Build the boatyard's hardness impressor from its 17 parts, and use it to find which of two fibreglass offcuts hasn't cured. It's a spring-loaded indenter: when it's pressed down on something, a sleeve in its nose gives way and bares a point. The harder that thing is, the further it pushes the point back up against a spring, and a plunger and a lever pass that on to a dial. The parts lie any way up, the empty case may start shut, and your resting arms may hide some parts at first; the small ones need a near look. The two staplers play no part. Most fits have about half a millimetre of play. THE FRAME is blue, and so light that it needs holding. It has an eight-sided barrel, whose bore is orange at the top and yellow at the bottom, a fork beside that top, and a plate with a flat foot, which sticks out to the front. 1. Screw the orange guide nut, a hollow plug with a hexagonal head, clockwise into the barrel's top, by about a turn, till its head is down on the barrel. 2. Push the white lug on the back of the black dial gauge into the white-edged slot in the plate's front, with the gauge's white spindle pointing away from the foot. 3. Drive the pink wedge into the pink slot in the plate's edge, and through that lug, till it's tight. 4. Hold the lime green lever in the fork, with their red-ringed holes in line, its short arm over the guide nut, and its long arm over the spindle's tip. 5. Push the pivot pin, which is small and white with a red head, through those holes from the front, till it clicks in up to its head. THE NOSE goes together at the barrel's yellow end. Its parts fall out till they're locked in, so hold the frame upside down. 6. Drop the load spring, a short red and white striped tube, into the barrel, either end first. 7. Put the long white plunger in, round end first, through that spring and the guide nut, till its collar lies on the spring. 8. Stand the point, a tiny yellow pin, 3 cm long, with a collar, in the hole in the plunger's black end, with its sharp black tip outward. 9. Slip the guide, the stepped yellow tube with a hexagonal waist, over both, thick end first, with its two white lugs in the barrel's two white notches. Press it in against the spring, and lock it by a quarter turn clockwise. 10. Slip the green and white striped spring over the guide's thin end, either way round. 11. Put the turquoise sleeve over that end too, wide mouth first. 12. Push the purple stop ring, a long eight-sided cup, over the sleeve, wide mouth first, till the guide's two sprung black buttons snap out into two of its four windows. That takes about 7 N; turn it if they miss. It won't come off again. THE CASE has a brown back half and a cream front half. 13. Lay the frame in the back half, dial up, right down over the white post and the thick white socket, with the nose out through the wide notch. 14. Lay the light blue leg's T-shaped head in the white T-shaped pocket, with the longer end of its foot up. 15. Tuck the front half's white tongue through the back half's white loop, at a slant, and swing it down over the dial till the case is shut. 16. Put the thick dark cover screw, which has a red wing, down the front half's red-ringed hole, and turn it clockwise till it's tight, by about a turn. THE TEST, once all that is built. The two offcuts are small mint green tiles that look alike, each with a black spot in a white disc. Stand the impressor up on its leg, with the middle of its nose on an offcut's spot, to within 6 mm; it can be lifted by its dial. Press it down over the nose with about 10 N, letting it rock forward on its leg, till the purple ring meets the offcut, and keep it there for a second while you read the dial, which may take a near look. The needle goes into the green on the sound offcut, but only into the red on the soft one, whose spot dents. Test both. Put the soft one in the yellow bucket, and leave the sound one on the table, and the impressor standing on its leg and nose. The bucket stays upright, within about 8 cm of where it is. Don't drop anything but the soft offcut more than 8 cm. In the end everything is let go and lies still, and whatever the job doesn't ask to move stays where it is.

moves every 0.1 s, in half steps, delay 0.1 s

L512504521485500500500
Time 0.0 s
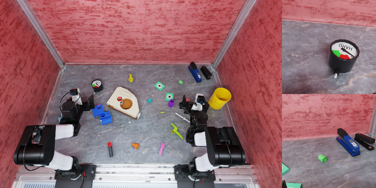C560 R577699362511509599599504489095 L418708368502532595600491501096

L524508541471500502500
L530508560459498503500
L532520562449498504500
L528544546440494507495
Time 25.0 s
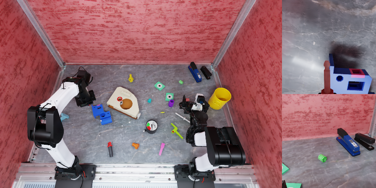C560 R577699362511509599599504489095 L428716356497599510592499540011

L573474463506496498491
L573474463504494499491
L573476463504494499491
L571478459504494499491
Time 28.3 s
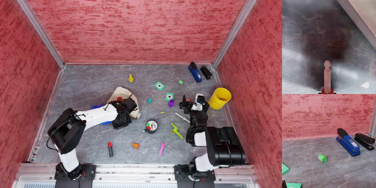C560 R577699362511509599599504489095 L475733331498600510593498538011

hold
hold
hold
hold
hold
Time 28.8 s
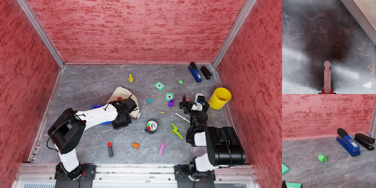C560 R577699362511509599599504489095 L475733331497600509593499538011

hold
hold
L502498501
L502498501
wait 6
L502502501
L502508499
L502512499
L502518499
L502516499
L500514500
L499512498
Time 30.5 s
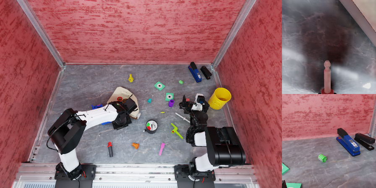C560 R577699362511509599599504489095 L475733331498599510593498538011

L499512498
L497512497
L497512497
L497512497
L498510499
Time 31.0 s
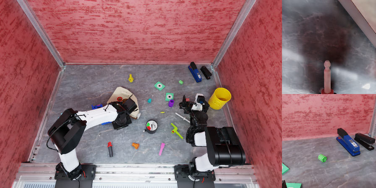C560 R577699362511509599599504489095 L475734331499599510593497538011

L499508498
L499508498
L498508499
L498508499
L498508499
L497508497
R470504504495496504500 L499504498498500501518
R441508511490492509500 L500500500498500501519
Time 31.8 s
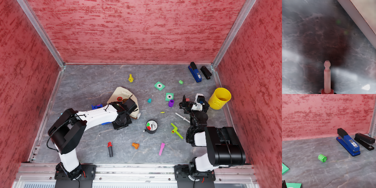C560 R576699362510509599599504489095 L476734331498599511593497538012

R419510515485488513500 L502498499500500500516
R444502514489494512500 L502490501
R450504506486498510500 L504480499
R444510499484500511500 L505470496
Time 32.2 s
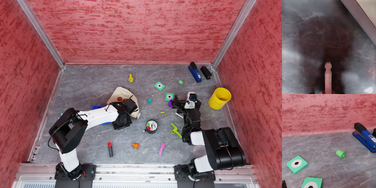C560 R565700364502515599600508497095 L475735331498599510593498538028

R422508497482496511500 L507460496
R419504494482496509500 L507438504503500495500
R424504490481498507500 L509414516506498492500
R428504487481498507500 L507398525508498491500
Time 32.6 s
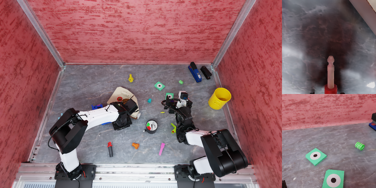C560 R551702363495523597599512503095 L476733330496600509593500538028

R427504485479498506500 L508396543511496487500
R427504485480498504500 L504404559513494486500
R425500486480498504500 L499414571513494486500
R424500490482498501500 L498418573513496486500
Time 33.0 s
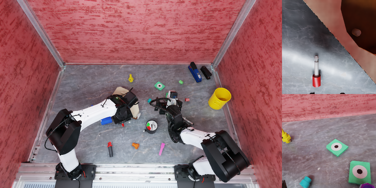C560 R536702361488531594599515508095 L478722337501599514591494541028

R426502494481500499500 L498420571515498485500
R424506497479500498500 L496426572513500486500
R424518495478498496500 L491432569511500487500
R424522495477498494500 L489432570513500488500
